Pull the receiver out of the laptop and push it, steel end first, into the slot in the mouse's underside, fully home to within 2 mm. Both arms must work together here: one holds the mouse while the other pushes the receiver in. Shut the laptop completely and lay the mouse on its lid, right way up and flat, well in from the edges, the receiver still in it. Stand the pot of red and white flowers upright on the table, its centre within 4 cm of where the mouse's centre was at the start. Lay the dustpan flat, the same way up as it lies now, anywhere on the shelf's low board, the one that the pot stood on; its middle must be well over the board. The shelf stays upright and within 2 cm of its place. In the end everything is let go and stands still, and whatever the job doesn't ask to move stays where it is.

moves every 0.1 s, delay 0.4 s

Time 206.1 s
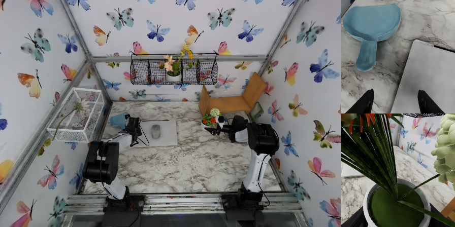C551 R562696392408509539537482591073 L436704383473573563593503537062

R499516500498506499490 L480490515509498503500
R499515500498506500490 L482490515508499503500
R499512500498506500490 L486489515508499502500
R500510501498506500490 L489488515508500502500
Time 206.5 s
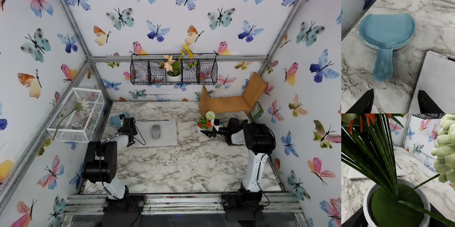C551 R555698388407508535532480592073 L428704385468569565590502543062

R501509501498506499490 L490488515508500502500
R502509501498506499490 L490488514508500502500
R502511501498506499490 L489489514507500501500
R503511502498506499490 L491488513507500501500
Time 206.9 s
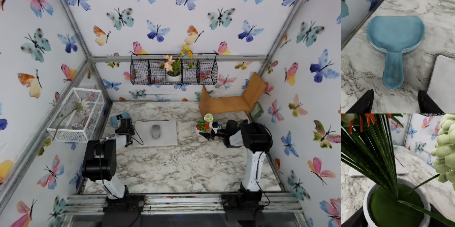C551 R553702387406508534532480593073 L423705385466568565589503545062

R504509502498506499490 L493487513507500501500
R504506503498506499490 L496486513507500502500
R505504503498506500490 L497486514507500502500
R505504504498506500490 L496486513507500502500
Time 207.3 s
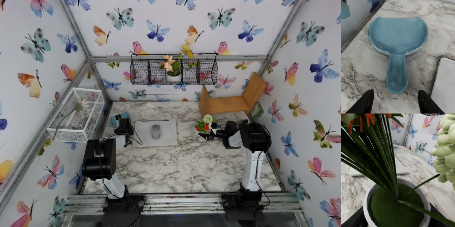C551 R552703386406508534532480593073 L421706386465568565589502545062

R505505503498506500490 L497486512507500502500
R504504503498505499490 L497487510506500501500
R503503503499504499490 L497490508504500501500
R503500503 L498493505
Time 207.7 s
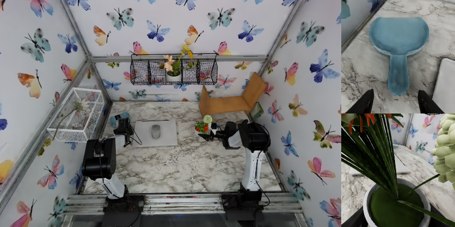C551 R552704386406508534532480593073 L421706386466567566589502545062

R502500501 L499496503
hold
hold
hold
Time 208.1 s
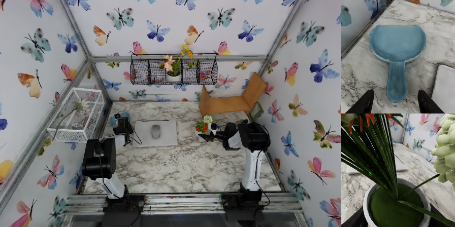C551 R553705386408510538536481591073 L420703388465563569590501544062

R501498500
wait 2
R499498500
R499498500
R500497500
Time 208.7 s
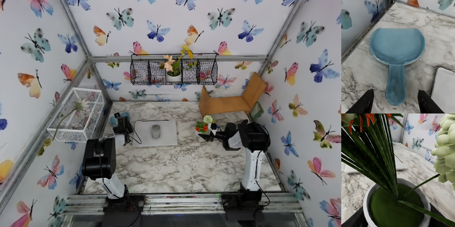C551 R553706387408510539537482591073 L420703389465563570590501544062

R500499500 L499505501
R500500500 L498509502
R499502500 L496516506
R500504500 L495518509
R499506500 L495515511
R500507500 L496510511503501500500
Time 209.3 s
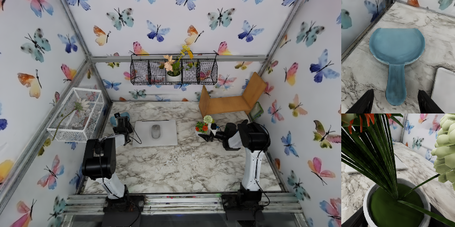C551 R553706386408510539537482591073 L420703389465563569590501544062

R499508500 L497505512504501500500
R500509500 L498503511504501500500
R499509500 L499503510504501499500
R500508500 L500503508503501499500
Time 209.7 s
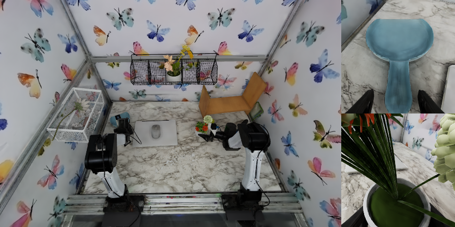C551 R553706387408510539537482591073 L418711390464566567589503545062

R500508500 L500503508503501499500
R500508501 L500504508
R499508500 L500503507
R499507500 L500501505
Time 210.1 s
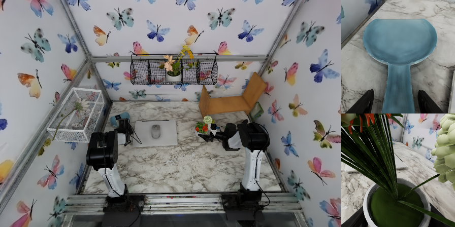C551 R553707386408510539537482591073 L417713392464565567589502545062

R499506501 L501499504
R500506501 L501498504
R500506501 L501499503
R500504501500500500519 L501499503502501500491
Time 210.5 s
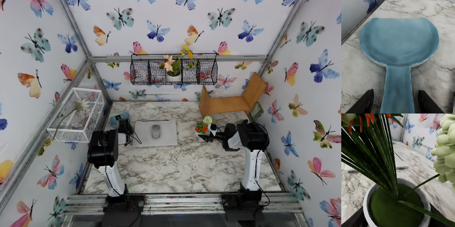C551 R553708386408510539537482591073 L417715393464564568589502545062

R500502501500500500519 L501500502501501500491
R500503501499500500514 L501500501500501500482
R500504500 L501501500500501500482
R500505499 L501501500500500500482
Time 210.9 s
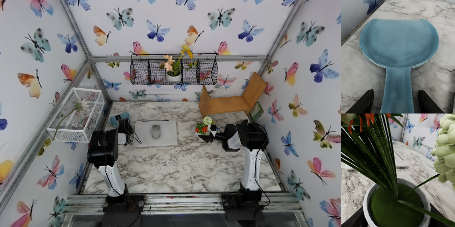C551 R553708386408510539537481591077 L417714394464563569589501545058

R500503499 L500500500500500500482
R500503499 L500501499500500500482
R500503499 L500501499500500500482
R500502499 L500501499500500500491
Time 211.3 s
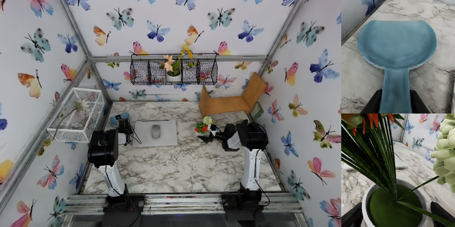C551 R553708387408509539537480591090 L417714394465563569590501544036

R500502499 L500501499500500500491
L500501499500500500491
hold
hold
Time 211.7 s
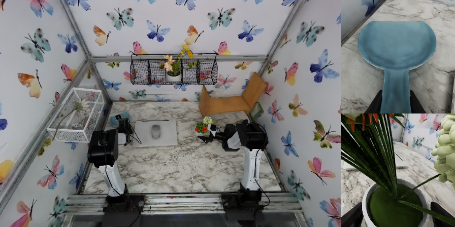C551 R553709387408510539537481591090 L417714395465563570590501544032

hold
hold
hold
hold
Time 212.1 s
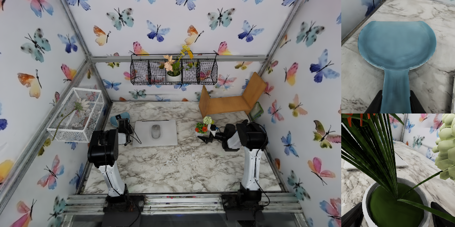C551 R553709387408510539537482591090 L417714395465563570590501544032

R505500497 L500496498
R509500495 L501491498
R521499490 L504479498
R531497486 L507466497499501500490
R536494485498502499491 L519458498499505500490
R534488485497503497491 L529453503501510500490
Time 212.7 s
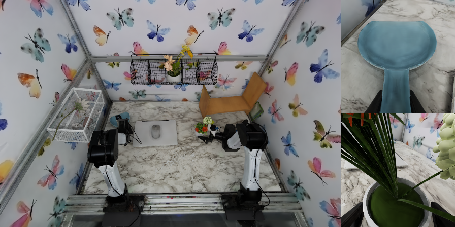C551 R553709386408510538536482591090 L417714395465562570590501544032

R521488488498502497482 L528462505502510500490
R516489489496504496482 L534470505501513500490
R515494489492506495482 L538475504500515500490
R517495489489508494482 L540474505501516500490
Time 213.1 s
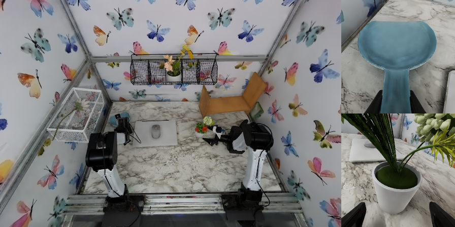C551 R563711383410512541539486591085 L419709393466564569590501543032

R521494492488511492482 L545468508503518500490
R523496492487512491482 L546465509504518499490
R521500490486511492489 L543465509504517499490
R521499490484512491500 L544464508503520499490
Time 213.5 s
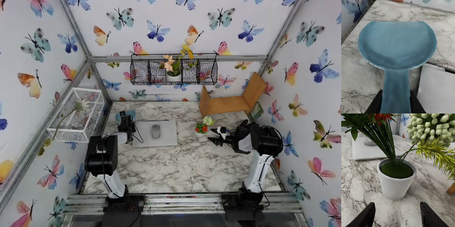C551 R569708379412517544543489590058 L428704393475565572595502531032

R523496490482513491500 L545463507503523500490
R516482497485510491500 L539463505503524500490
R509469506488506492500 L534464504503524500490
R504468510492502493500 L526467502503521499490
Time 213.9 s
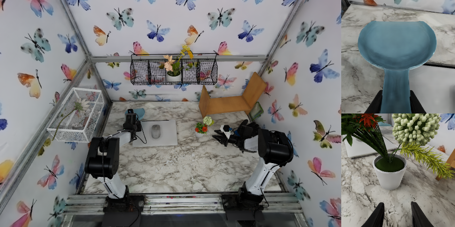C551 R576706378419528551551494586037 L441700395489565575599501514032

R499466511493500494500 L524469502503520499490
R492466508493498496500 L521469501503519499490
R489461509494497496500 L520468501504518499490
R491466507496497497500 L515470501504514499490
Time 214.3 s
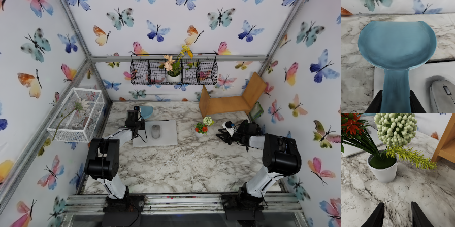C551 R581700379426541554559500581037 L451695397505565575600500493032

R492463507497497496500 L516470500504515499490
R491462507496497496500 L517468501504517499490
R489456511497496496500 L519466501504519499490
R491466507497497497500 L516469501504515499490
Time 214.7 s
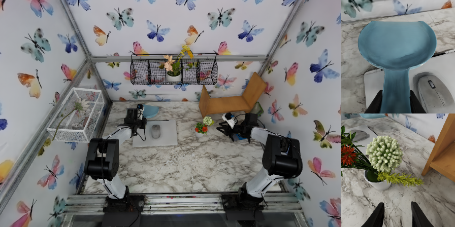C551 R580690384427546550558501582037 L457692397518566573597500476032

R490472506495497497500 L517473499503516499490
R489476505493497497500 L518477498501517498490
R486468509494496496500 L519475498501519498490
R489474505496496497500 L515480499501515498490
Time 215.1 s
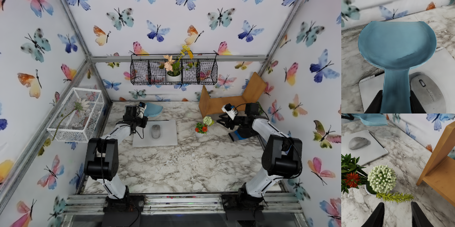C551 R577674390427548549554498584037 L461687398530564571592500461032

R480479498499494496500 L517484497500516499490
R471486493499492494500 L519486495499518499490
R467487494501491494500 L520484497499518499490
R462485494505490493500 L520482496500519498490
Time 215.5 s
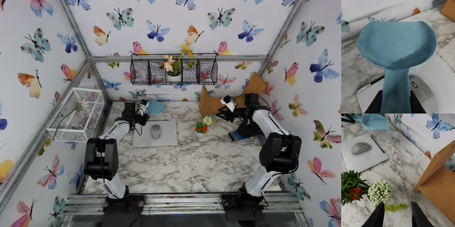C551 R575667394427552545552499585037 L464682399538563568587500450032

R462489492507490493500 L519482495499519498490
R459491490509490493500 L519483494499520498490
R468490492508492494500 L516486493499516498490
R468486494511492494500 L516486491498516498490
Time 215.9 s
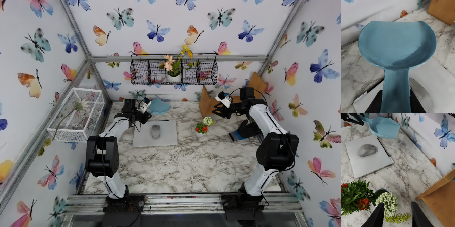C551 R566662393426554539544496590037 L468680399547563561579501438032

R467483494513492494500 L517486491498517498490
R460480493515490494500 L519483493498518498490
R467479494513492495500 L516486492498515497490
R468477495514492495500 L517486489498516497490
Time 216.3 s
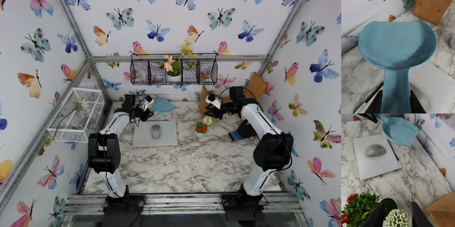C551 R554662390425557532533491594037 L472676400556563554568501427032

R467475497515492495500 L519486488497517497490
R460476495516490495500 L521484490497519497490
R467480496513492496500 L518485489497516497490
R467487498512493496500 L519486486497517497490
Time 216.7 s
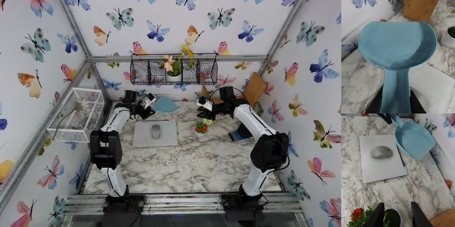C551 R542662387425559528522483596037 L475673401562563546558502419032

R468492500510495496500 L520487484496518497490
R466493500510495496500 L520486486496518497490
R471491500509495497500 L518488484496515496490
R477490502508498499500 L516491481495512496490
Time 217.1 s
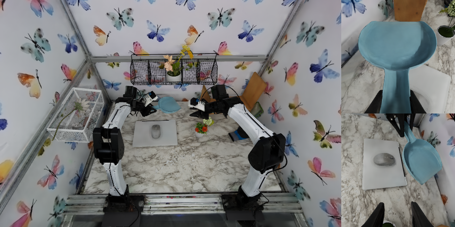C551 R531657384424559527511472595037 L478671402567563538547503412032

R482491505506500500500 L514491482494510496490
R482493504505500500500 L514490485495509496490
R481493503504500500500 L514490487496508496490
R483493503504501501500 L513492485496507496490
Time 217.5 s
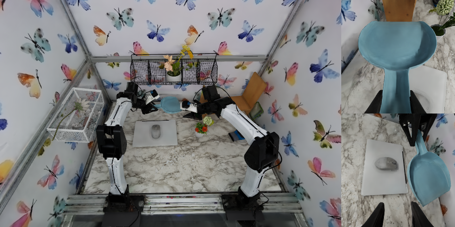C551 R521658382425561525503466594037 L480668402571563530536504407032

R487491503504502501500 L512491486496506496490
R488490503503502502500 L511491488496505496490
R488492503503502502500 L510491489496504495490
R487493503502502502500 L510492489496504495490
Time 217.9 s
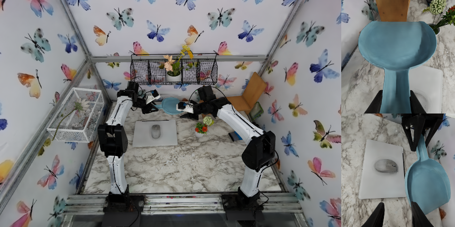C551 R516659382426562524501464593037 L481668401573564525530503405032

R488492503502502502500 L510492488496503495490
R491492503502502502500 L509493491497503496490
R494490504503502502500 L506494493498502497490
R495489505503502502500 L503495496
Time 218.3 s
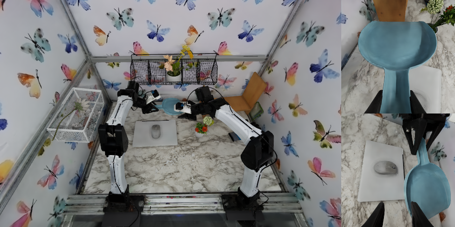C551 R514659382426562525501463593037 L482668401573564524529502404032

R495489504503502502500 L500498499
R495489503502502502500
R496490503502501502500
R497493502
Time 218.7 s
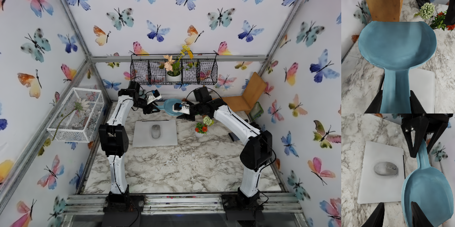C551 R512660382426562525501463593037 L484666398576562520526499404032

R499497501
hold
hold
hold
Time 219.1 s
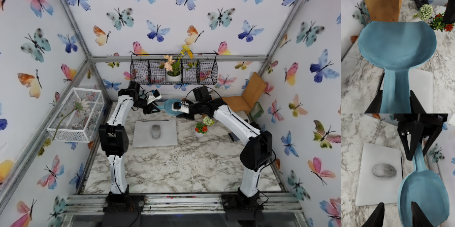C551 R511657383425560527503461592037 L485666398576562519526498403032

R499504500500501500500
R497506501
R493514504500503499500
R490521506499505499500
R492521505498505499500
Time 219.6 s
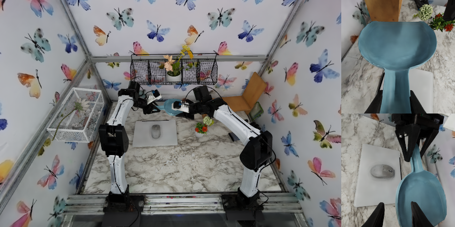C551 R511657383425560528503461592037 L485666398576562519526498403032

R493523507498504499500
R496520508499504499500
R496518508500503500500
R497515505
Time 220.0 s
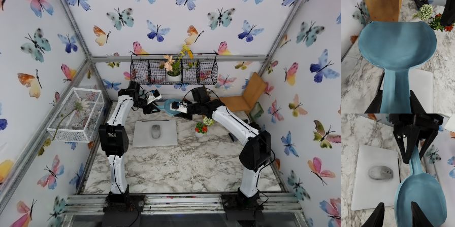C551 R508658384425559530505460591037 L485666398576562519526498403032

R497514504
R497513504
R497515504
R498517503
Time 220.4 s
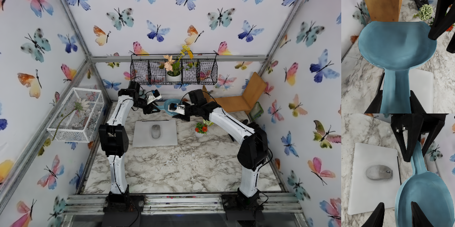C551 R506663386427560532508460591037 L485666398576562519526498403032

R498517503
R498516502
R499512501
R500510500
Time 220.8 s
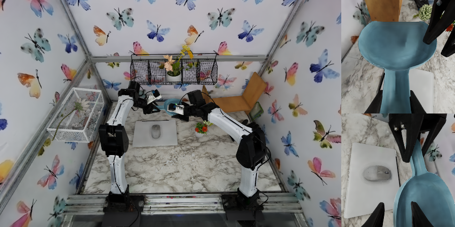C551 R505665387426559533509460591037 L485666398576561519526498403032

R501509499
R501509499
R501509499498500498491
R501508499498500499491
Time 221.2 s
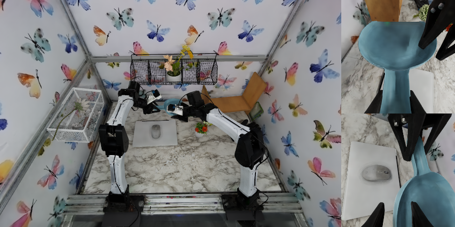C551 R505667388426559533509460591037 L485666398576561519526498403032

R501506499499500499482
R501504499499500499482
R500501499500500500485
R500499500500500500489
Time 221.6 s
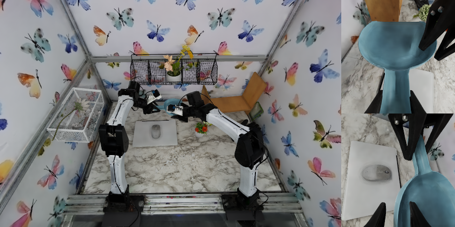C551 R505668388427559533509460591031 L485666398576561519526498403032

R500500498499499500492
R500498499499500500494
R499498499499500500495
R499498499499500500495
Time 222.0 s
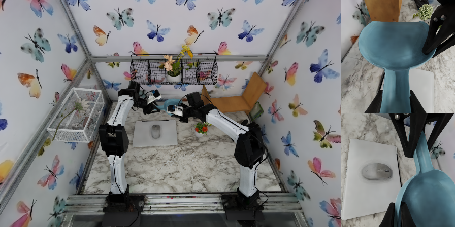C551 R505669388427560533509460591008 L485666398576562519525500403032

hold
hold
hold
hold
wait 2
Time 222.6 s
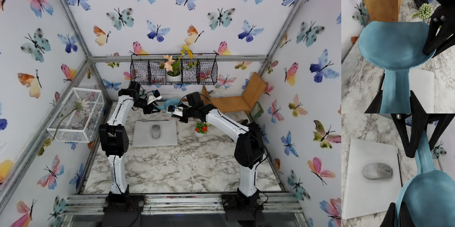C551 R505669388428561533509461592008 L485666398576562519525499403032

hold
L500500500500499500531
L500500500500499500531
L500500500501500501520
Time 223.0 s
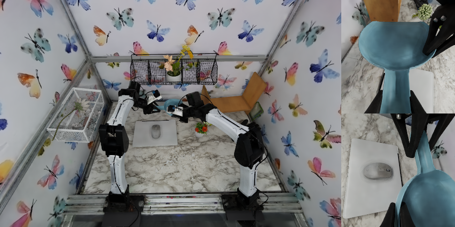C551 R505669388428561533509461592008 L485666398576562519525499403032

R501497502 L499501497
R502497503 L499501497501502502500
R502497503 L499501497501502501500
R506496503 L496500496
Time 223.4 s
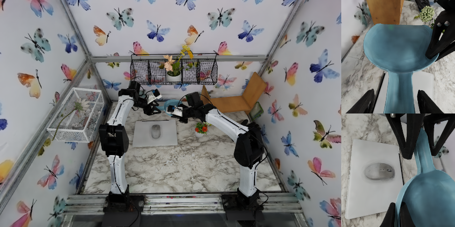C551 R504670387428562532509463592008 L485666399577561520528497404061

R511495504 L492499496
R525491504 L482499494
R537488504 L472500493
R534488501 L476499493
